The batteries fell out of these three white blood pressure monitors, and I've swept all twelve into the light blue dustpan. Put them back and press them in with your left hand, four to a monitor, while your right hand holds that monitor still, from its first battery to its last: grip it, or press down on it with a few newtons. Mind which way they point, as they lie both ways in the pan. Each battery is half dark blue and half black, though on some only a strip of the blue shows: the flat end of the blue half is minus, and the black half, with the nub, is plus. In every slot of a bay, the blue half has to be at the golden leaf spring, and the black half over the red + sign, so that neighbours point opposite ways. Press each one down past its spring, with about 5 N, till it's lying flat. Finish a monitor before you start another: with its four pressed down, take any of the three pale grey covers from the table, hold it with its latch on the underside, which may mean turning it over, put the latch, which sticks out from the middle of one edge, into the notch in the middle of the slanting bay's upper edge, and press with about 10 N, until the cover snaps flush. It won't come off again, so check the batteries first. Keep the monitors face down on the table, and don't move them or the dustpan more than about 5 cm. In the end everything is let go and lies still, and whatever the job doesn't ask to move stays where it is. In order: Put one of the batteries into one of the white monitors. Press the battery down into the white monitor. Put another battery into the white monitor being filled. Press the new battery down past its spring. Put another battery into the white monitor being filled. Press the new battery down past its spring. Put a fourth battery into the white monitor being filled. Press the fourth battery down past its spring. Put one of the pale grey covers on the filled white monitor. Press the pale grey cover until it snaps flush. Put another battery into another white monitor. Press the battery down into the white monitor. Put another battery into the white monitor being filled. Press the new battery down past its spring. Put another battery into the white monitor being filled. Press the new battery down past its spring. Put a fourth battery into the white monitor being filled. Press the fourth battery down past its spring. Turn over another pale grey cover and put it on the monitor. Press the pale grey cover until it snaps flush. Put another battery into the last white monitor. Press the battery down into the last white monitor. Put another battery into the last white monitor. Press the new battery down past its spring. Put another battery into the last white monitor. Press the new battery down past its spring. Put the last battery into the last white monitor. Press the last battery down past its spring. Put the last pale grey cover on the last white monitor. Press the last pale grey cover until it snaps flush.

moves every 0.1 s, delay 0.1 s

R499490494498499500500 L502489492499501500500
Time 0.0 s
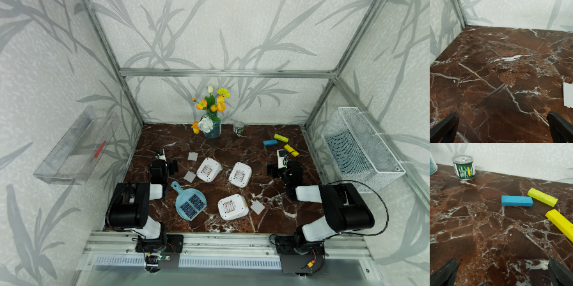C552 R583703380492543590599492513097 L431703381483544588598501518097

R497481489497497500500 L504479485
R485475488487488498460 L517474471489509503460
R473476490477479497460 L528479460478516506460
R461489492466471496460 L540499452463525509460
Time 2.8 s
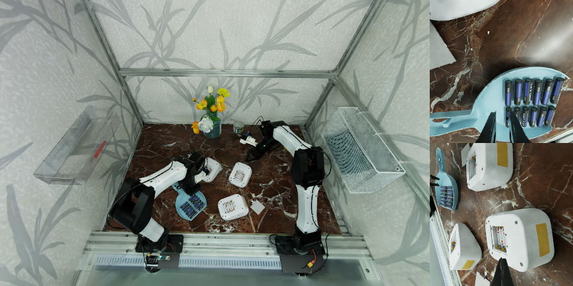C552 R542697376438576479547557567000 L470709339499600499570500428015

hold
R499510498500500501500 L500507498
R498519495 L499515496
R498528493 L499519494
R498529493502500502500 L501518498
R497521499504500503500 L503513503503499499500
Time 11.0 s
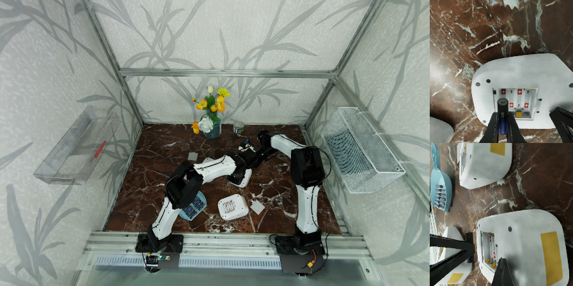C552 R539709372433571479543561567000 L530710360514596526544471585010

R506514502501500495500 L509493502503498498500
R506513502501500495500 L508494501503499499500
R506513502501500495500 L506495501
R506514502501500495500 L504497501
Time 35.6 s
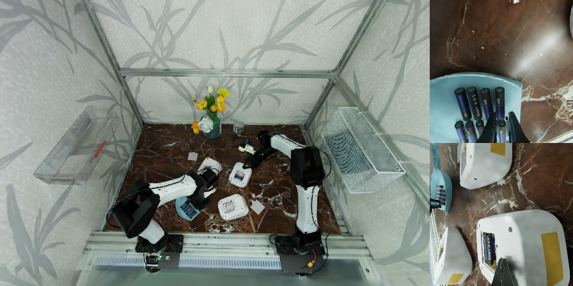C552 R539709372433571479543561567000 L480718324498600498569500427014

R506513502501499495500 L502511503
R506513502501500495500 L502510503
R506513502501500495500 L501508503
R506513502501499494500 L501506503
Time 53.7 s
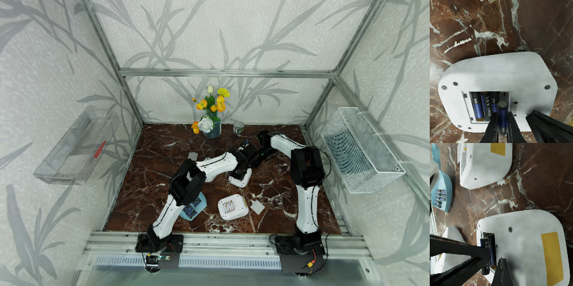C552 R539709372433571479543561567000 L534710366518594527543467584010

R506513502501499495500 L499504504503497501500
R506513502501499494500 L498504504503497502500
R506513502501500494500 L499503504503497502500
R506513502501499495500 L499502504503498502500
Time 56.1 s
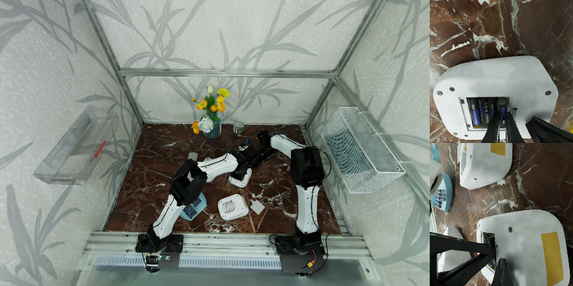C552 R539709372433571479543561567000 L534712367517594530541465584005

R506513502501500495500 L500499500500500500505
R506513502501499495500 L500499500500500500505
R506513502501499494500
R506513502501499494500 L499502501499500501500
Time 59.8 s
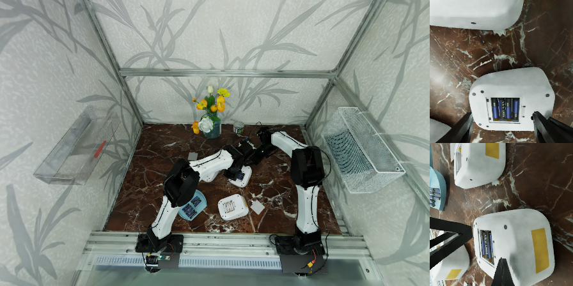C552 R542706376438576482548555568000 L521703365510596527546472584068

R554474514498516503500 L428468509503515502500
R544476512499514503500 L432484512502517503500
R520476504500507504500 L436497519502519503500
R503475499500502505500 L442501526504520501500
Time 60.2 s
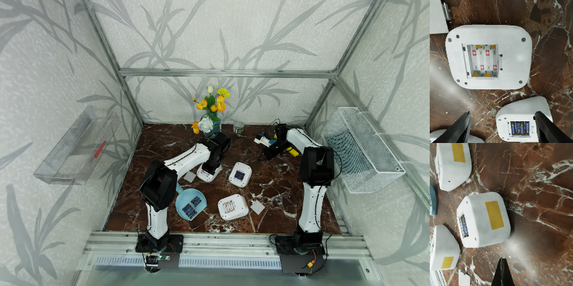C552 R560704382437577491560555558000 L499698369507596526552474581070

R496475497501501505500 L446502530506520500500
R495475497501500505500 L448501533507521499500
R495476497501500505500 L449503535508521500500
R495476497501501505500 L449507536507521500500
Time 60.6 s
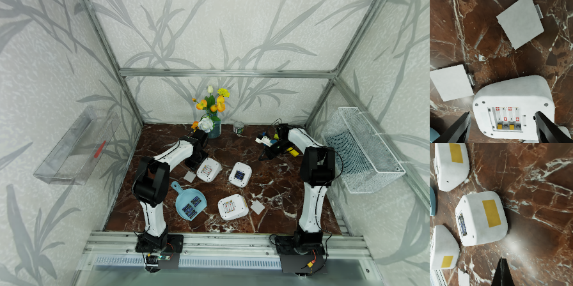C552 R561704382437577492561555557000 L477705377505597522563480575070

R495477498501501505500 L455512536505528504500
R496480499501500504500 L461513537505534506500
R497488500501500503500 L485501539506545509500
R498497499 L504488541508554511500
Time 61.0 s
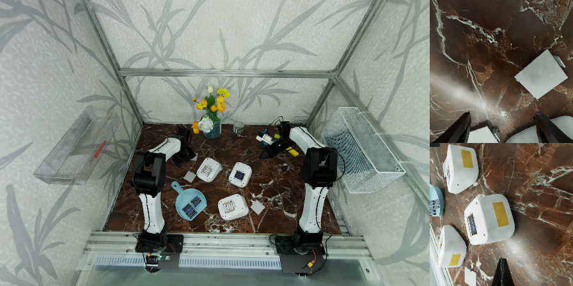C552 R560699382435576493559556558000 L459714386505598519576484563070

R500502498 L521479537507558513500
R500503498 L529479527505559514500
R501503498 L525491515503547513500
R500504498 L516502506502534510500
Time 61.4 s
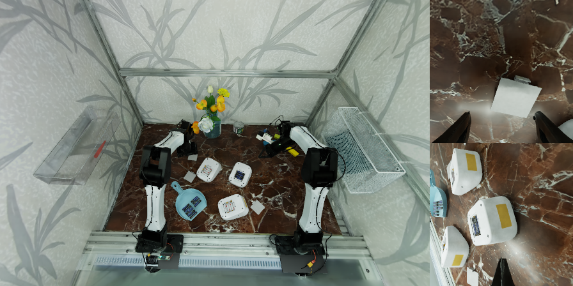C552 R560697382434575493558557558000 L463715400505598521599493511070

R501502499 L505501501501520506500
L500493503503511503500
L499486505504506501500
L500483506505504500500
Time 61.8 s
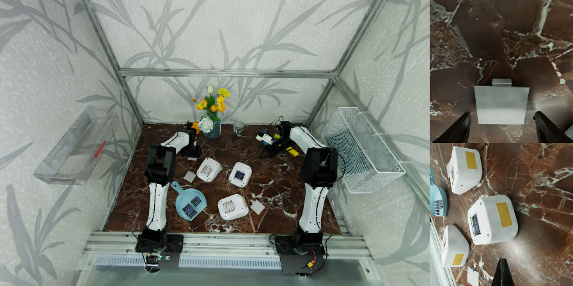C552 R560698381434575492558558557000 L466720399502598517599499490070

L500483506505502499500
L501483506505502499500
L501484505504501499500
L501484505504501499500
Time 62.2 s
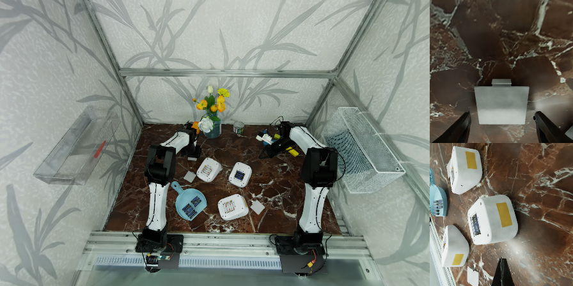C552 R560698381434575492558558557000 L466720399502598517599500487070

L501484505504500499500
L501485505504500499500
L501488504503500499500
L500494503
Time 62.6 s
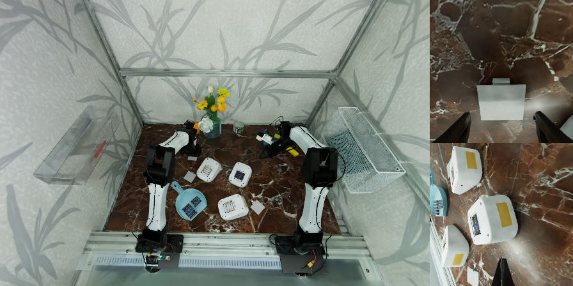C552 R560698381434575492558558557000 L466717400503598520599500486070

L500499502
hold
hold
hold
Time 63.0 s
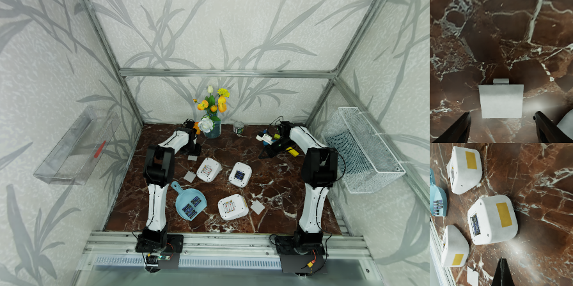C552 R560698381434575492558557558000 L466716400503598521599500486070

L500502500
L500503499
L499503499
L499503499
L499503499
L500503499
L500503499
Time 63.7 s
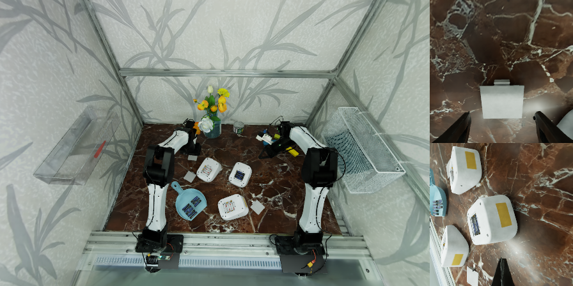C552 R560698381434575493558557558000 L466715401503598522599500486070

L500503499
L500509503500499499500
L499515507501498499500
L499519508
L500524507
L500522503
L501517501
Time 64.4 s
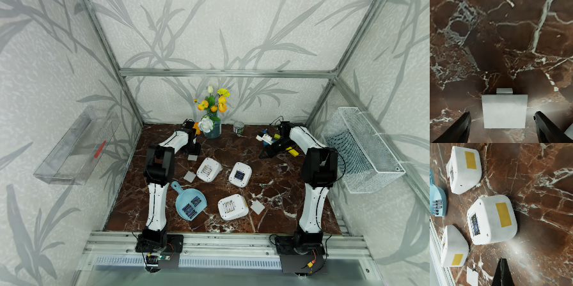C552 R560698381434575493558557558000 L466718403503597524599500487070

L500512499
L500511498
L500511498
L500511497
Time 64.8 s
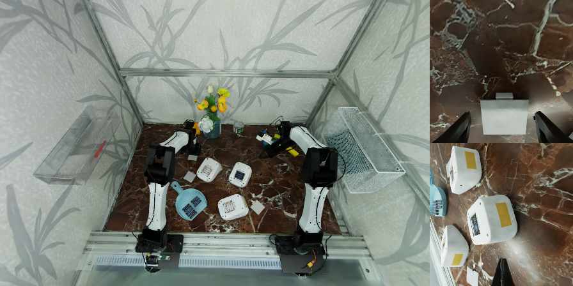C552 R560698381434575493558557558000 L466719404504597524599500487070

L500511497
L500509496
L500506497
L500502498
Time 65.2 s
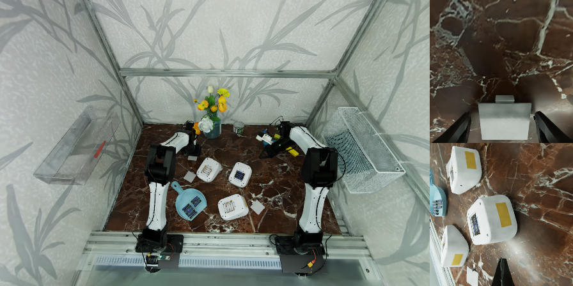C552 R560698381434575493558557558000 L466721403503597523599500488070

hold
hold
hold
L500500500500500500477
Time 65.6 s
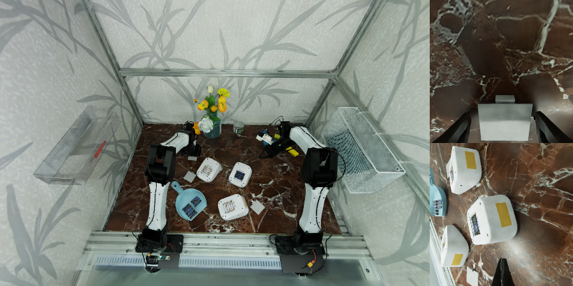C552 R560698381434575493558557558000 L466721403503597523599499488070

L500500500500500500477
L500500500500500500488
L500499500500500500494
L500499500500500500494
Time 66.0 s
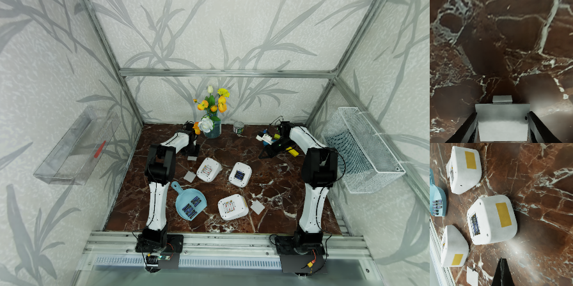C552 R560698381434575493558557558000 L466721403503597523599499488053

L500500500500500500494
L500486500500501500504
L500473500
L487462488
L473453477
L464455469
L462457469503501500500
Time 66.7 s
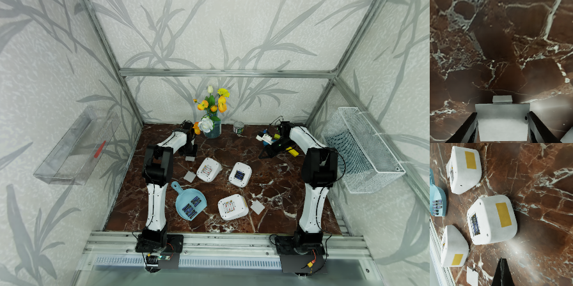C552 R560698381434575493558557558000 L463718400503598520599499489053

L466466472503502500500
L478477478502504500500
L487478473502505499500
L493475468504505499500
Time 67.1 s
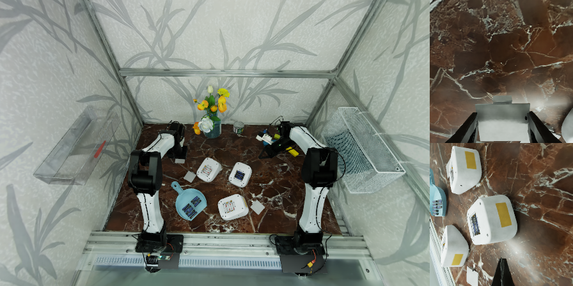C552 R560698381434575493558557558000 L450709389502598520600500492053

L495471464505505499500
L511470474507505499500
L526474483507506499500
L539481485506506499500
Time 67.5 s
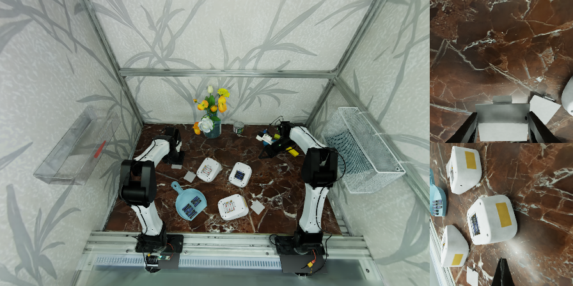C552 R560698381434575493558557558000 L449704378503598521599499489053

L535486488505505500500
L534485489505502500500
L534482491507501500500
L537482490507501500500
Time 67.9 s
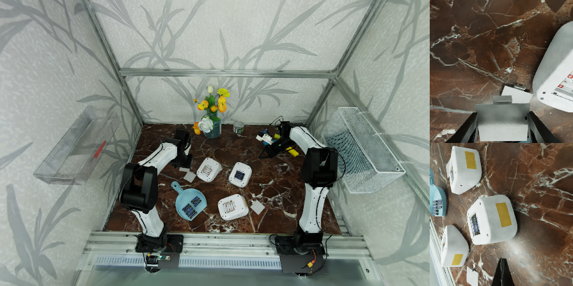C552 R560698381434575493558557558000 L461703373506597522598498482053

L531483491507501500500
L530483492507500500500
L532483491507499500500
L536483489507500500500
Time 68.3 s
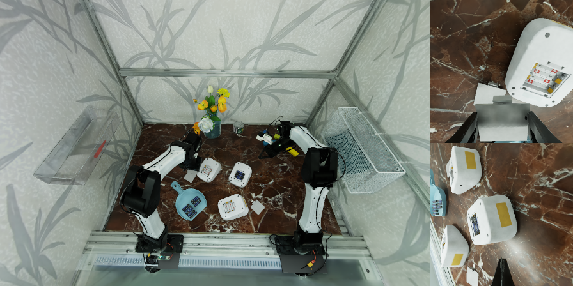C552 R560698381434575493558557558000 L473702369506597524598499479053

L531483491507500500500
L530481493507500499500
L532480493507499499500
L538478493508500499500
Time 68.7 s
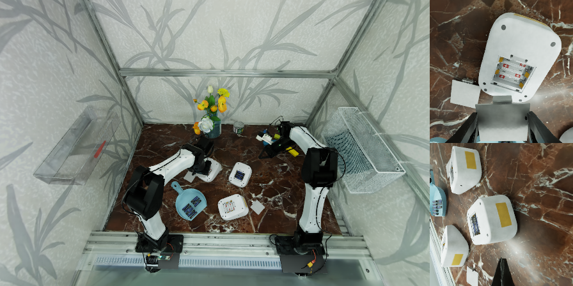C552 R560698381434575493558557558000 L484702364506597525597500476053

L533479495508500499500
L532481495507500499500
L532485493506499500500
L538485492506500501500
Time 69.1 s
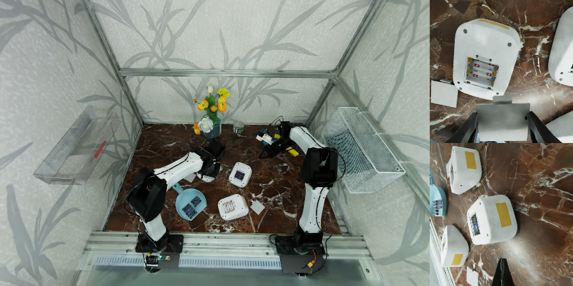C552 R560698381434575493558557558000 L495698361509595529596499473053

L532488493504500501500
L531491496505501501500
L532493498505501500500
L537493499506502500500
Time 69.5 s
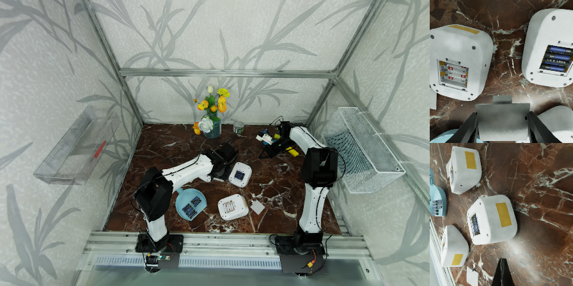C552 R560698381434575493558557558000 L507697357510595531596499470053

L543496503508505498500
L544498509509506497500
L538499514510506497500
L536499518510506496500
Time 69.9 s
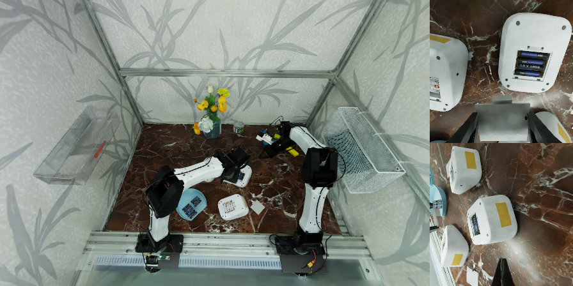C552 R560698381434575493558557558000 L519700356512594533594500465053

L533498518510506495500
L531496517510507495500
L528495516510507496500
L523492513509506497500
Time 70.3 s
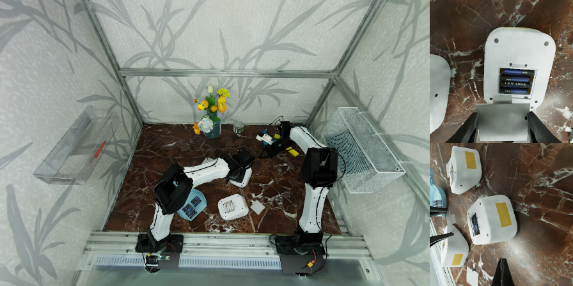C552 R560698381434575493558557558000 L526704360517592536592499461053

L519494511508505497500
L515495509507504498500
L512497508506503498500
L510500506505503499500
